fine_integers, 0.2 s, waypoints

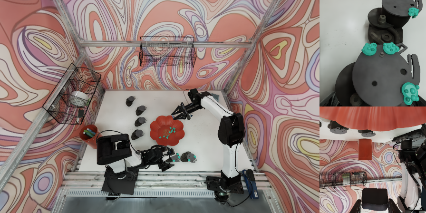R 329 13 193, -34 85 -41, -93 -38 -1, 30. L 118 14 13, 30 -75 -59, -93 -38 1, 85. Camera -143 55 895, 61 7 -79, 10 -99 0
32873,1324,19269,-18442,12359,11904,2968,11781,1357,1345,20107,-13487,10154,8490

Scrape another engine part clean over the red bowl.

32882,1322,19256,-18417,12372,11918,0,11774,1177,1352,20076,-13530,10217,4554
